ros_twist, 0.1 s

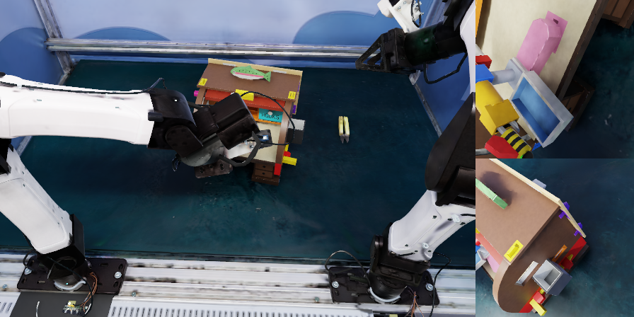R 315 -264 302, 48 60 -64, 49 -79 -38, 32. L 213 28 157, 68 -10 -73, -73 -19 -65, 0. Camera -296 -34 686, 67 3 -74, 4 -100 0

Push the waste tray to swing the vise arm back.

right_twist: {linear: {x: -0.029, y: 0.005, z: 0.065}, angular: {x: 0.55, y: -0.29, z: 0.34}}
right_gripper: {position: 0.033}
left_twist: {linear: {x: -0.004, y: -0.033, z: -0.036}, angular: {x: 0.04, y: 0.00, z: -0.11}}
left_gripper: {position: 0.000}
